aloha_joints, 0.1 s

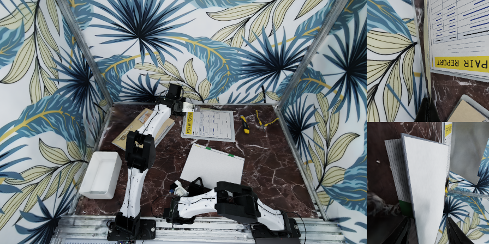R joints 84 134 86 -76 65 37, 185 10 51, 87 -33 -38, 36 -13 93, 50. L joints -21 134 126 -37 9 84, 577 67 164, 59 -38 -71, -72 15 -68, 2. Camera -105 79 896, 62 0 -79, -1 -100 -1
[-0.367, 2.332, 2.191, -0.651, 0.151, 1.462, 0.02, 1.469, 2.332, 1.496, -1.319, 1.130, 0.638, 0.54]

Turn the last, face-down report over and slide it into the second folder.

[-0.367, 2.332, 2.191, -0.651, 0.151, 1.462, 0.00, 1.467, 2.333, 1.496, -1.312, 1.125, 0.636, 0.50]
